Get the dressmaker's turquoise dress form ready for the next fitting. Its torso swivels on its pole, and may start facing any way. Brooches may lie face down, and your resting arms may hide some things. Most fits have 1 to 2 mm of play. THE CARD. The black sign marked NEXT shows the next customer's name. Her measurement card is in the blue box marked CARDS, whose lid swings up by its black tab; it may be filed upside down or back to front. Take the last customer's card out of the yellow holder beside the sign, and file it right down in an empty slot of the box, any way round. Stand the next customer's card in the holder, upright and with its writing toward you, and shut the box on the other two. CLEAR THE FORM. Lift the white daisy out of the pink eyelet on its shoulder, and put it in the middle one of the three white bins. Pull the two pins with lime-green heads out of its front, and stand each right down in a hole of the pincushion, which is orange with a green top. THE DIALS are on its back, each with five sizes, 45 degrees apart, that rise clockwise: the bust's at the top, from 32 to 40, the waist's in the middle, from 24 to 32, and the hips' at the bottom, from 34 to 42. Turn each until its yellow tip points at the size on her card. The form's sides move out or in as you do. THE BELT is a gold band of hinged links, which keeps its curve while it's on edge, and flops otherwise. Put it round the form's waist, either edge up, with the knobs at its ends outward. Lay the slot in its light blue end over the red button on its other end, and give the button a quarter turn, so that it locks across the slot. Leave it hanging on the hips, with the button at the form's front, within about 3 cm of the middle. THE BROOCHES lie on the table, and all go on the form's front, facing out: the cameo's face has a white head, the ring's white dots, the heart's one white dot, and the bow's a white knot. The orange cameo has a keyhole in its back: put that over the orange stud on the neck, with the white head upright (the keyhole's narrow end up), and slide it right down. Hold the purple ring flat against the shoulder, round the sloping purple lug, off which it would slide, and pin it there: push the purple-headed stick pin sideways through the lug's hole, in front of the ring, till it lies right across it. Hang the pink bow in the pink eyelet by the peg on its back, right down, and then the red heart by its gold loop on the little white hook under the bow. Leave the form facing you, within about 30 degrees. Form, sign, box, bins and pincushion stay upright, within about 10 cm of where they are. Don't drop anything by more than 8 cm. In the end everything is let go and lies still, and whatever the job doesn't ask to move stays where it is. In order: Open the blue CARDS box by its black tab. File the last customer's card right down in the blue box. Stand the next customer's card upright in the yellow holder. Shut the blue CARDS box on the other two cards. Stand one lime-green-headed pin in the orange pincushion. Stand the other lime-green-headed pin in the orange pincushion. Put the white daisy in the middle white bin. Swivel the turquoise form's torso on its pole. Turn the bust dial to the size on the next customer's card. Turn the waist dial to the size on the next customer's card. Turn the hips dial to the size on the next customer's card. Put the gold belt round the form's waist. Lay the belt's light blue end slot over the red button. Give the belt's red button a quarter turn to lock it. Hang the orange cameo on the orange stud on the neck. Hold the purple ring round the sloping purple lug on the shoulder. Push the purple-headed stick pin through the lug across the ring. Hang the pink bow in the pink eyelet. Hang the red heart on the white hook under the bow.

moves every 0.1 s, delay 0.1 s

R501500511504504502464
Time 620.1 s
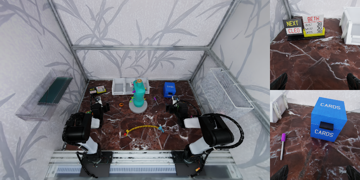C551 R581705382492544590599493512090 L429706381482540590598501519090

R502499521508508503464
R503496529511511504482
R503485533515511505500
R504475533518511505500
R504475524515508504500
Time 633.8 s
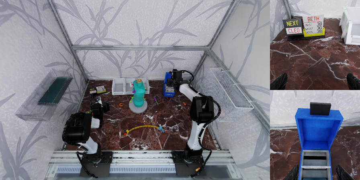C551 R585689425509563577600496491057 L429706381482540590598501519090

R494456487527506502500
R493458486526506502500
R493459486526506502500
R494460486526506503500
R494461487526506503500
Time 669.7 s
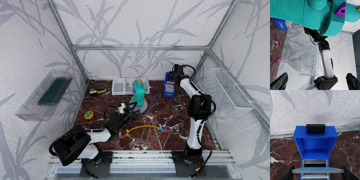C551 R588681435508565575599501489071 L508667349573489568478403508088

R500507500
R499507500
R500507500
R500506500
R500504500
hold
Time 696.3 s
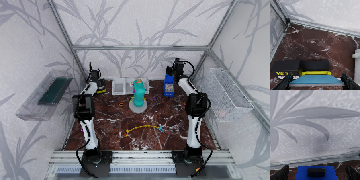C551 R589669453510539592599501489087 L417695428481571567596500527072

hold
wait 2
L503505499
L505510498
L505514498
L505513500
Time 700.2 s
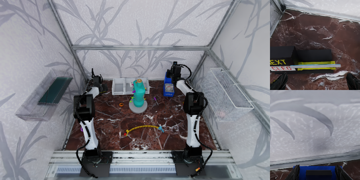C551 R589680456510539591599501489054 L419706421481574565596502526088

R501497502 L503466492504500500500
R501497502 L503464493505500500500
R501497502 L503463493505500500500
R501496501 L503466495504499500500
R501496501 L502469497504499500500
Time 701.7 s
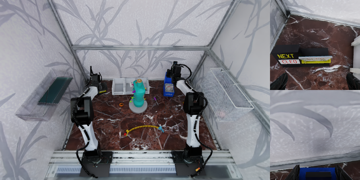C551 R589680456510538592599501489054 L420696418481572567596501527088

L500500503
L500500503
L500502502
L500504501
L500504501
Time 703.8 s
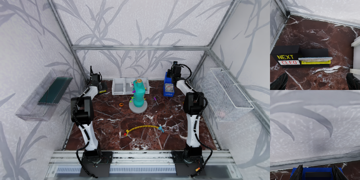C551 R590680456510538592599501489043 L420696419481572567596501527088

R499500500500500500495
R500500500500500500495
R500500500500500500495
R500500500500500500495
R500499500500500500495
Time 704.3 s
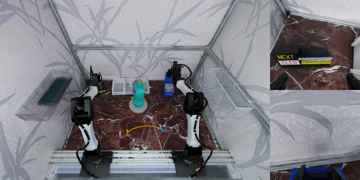C551 R590680456510538592599501488036 L420696419481572567596501527088

R500500500500500500495
R500500500500500500495
R496496487501499500509
R492492473503499499500
R492491460504499499500
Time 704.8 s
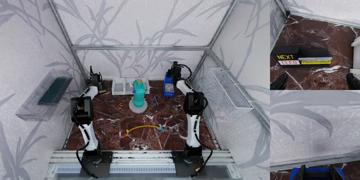C551 R590679455510537592599501489036 L420696419481572567596501527088

R492492455503500499500
R492496456504500499500
R493499458505500499500
R493504458506500499500
R493507459506501499500
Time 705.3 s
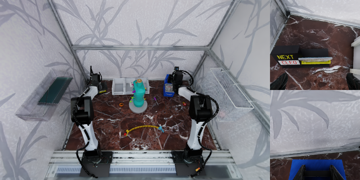C551 R587679436510532594599501489036 L420696419481572567596501527088

R493512461506501499500
R494515463506501499500
R494519465506500499500
R494523467506500499500
R495527471507500499500
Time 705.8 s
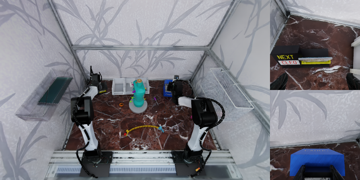C551 R586687421510525596599501489036 L420696419481572567596501527088

R495529474507500499500
R496529480507500499500
R497529486506500499500
R497528489505500499500
R497529491
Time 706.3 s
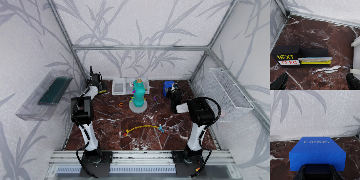C551 R585695414510516598599501489036 L420696419481572567596501527088

R497530492500500500500
R497531492
R498531493496500500500
R498531493495500500500
R499532493494500500500
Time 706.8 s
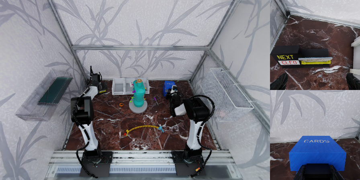C551 R584698413511508599599501489036 L420696419481572567596500527088

R499534493493500500500
R499536493492500500500
R499535494492500500500
R499533494491500500500
R499528494492500500500
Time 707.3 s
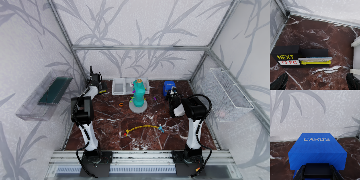C551 R584701413511508599599501489036 L420696419481572567596500527088

R499523494493500500500
R499523494493500500500
R499523494493500500500
R499522494493500500500
R499516496495500500500
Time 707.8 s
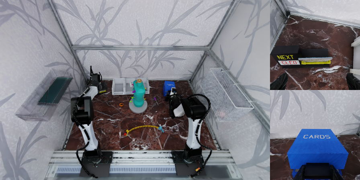C551 R584705412511512599599500489036 L420696419481572567596500527088

R499508498497500500500
R499503499
R499502499
R499502499
R499502499
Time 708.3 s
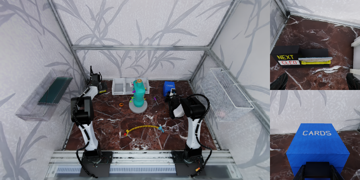C551 R584707412511514598599501489036 L420696419481572567596500527088

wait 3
R499502500
R499506500
R500508500
R500511500
R500511500
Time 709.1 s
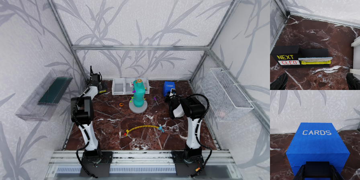C551 R584707411512513599599501488036 L420696419481572567596500527088

R500510500
R500500500500500500500
hold
hold
hold
R500501500500500500516 L500500500500500500460
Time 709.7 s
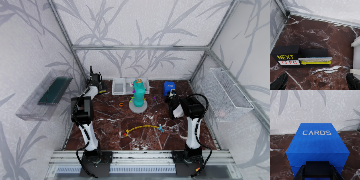C551 R584707411512512599599501488036 L420696419481572567596500527088

R500501500500500500516 L500500500500500500460
R501496501502500500509 L500500500500500500469
R502489504504500501500 L500500500500500500489
R502488504505501501500 L500500500500500500495
R502488504505501501500
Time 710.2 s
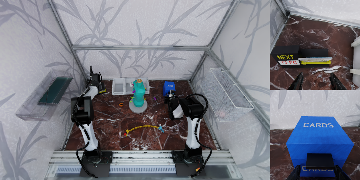C551 R583711410511516598599500489051 L420696419481572567596500527039

R501488504505500501500
R502489504504500501500
R500488494 L509500493500502493500
R498488485501500500500 L518499485501503485500
R497488476 L528498479501505479500
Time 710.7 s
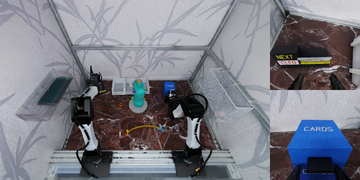C551 R584710409511515598599500489051 L422698417485573566597497525039

R498483473500500500500 L534490477502506475500
R497481482 L535482479504506473500
R499483491 L536483479504507472500
R500489496 L535486478503507472500
R501493496 L535488478502507472500
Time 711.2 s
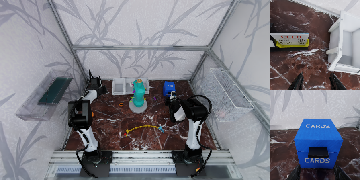C551 R583707404510515598600500490051 L435698408513574566593467518039

R501493496 L536487478503507471500
R501493496 L536485478503507471500
R500493498 L538483478503507471500
R499494499 L539482479504508471500
R500498499 L539481479504508471500
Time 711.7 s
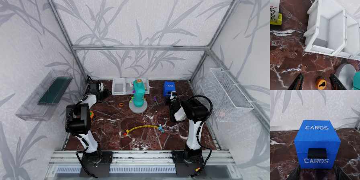C551 R583705403511514598599500489051 L448698398541565564578438513039

L539481479504508471500
R501502499 L539480480504508471500
R500502500 L539479480505508471500
L539478479505509471500
L540476479506509472500
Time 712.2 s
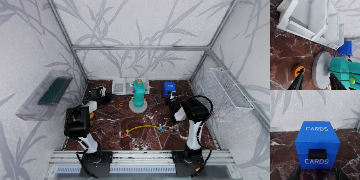C551 R583705403511514598599500489051 L461698389564547560553416510039

L539474479506509472500
L538473480507509472500
L536473480507509471500
L535476480506508471500
L535481484505508474500
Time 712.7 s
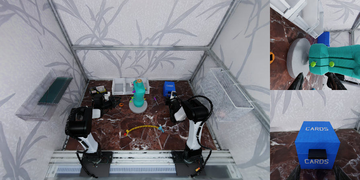C551 R583705403511514598599500489051 L475695381580521556523403505039

L532481488505507478500
L527478493506505482500
L518479495506503487500
L513484500505501492500
L510490504503500495500
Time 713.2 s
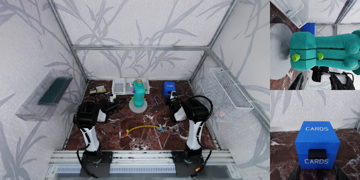C551 R583705403511514598599500489051 L486691377587503550502400501039

L509495506501499497500
L508497508
L507497509
L507499510
L507500510
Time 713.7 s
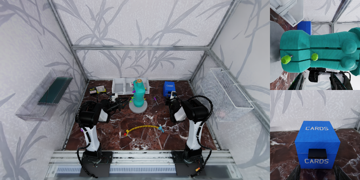C551 R583705403511514598599500489051 L489689378587500549500400500039

L506501508
L503501507
L501502506
L500502505
L500502505
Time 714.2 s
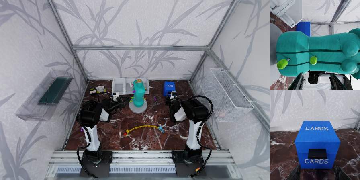C551 R583705403511514598599500489051 L491689379587500550500400500039

L500502504
L500502504
L500501502
hold
hold
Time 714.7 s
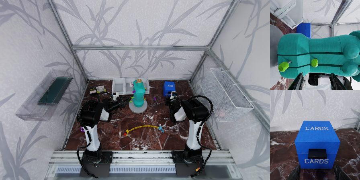C551 R583705403511514598599500489051 L491690380586500551500400500039

hold
L506501503
L511502506
L510502505
L508504506
L506504506
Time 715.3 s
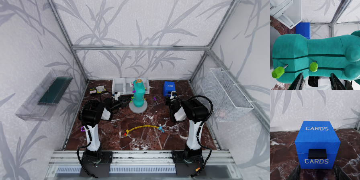C551 R583705403511514598599500489051 L494689382587499550500400499039

L507504507
L506504504
L505504503
L505504504
L506504505
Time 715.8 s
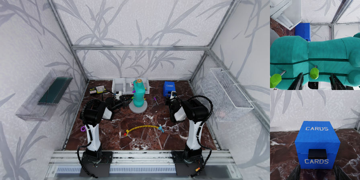C551 R583705403511514598599500489051 L497690383586499550500400499039

L507504505
L504504504
L502504503
L500504501
L499503501
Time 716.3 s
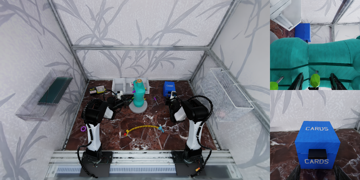C551 R583705403511514598599500489051 L499690385586499551500400499039

L499503500
L500503500
L500503500
L500502500
hold
hold
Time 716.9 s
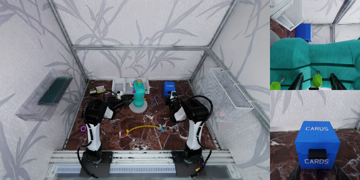C551 R583705403511514598599500489051 L499691385586500551500400500039

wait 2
L500500500501500500494
L500500500501500500494
L500500500501500500488
L500499500501500500488
L499498500501500499488
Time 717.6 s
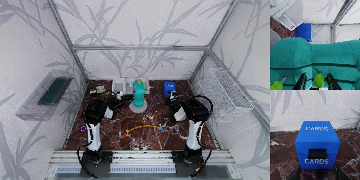C551 R583705403511514598599500489051 L499691385586501551500400501024

L500498500501500499488
L500498500501500500489
L500500500500500500492
L500501500499500500493
L500501500499500500495
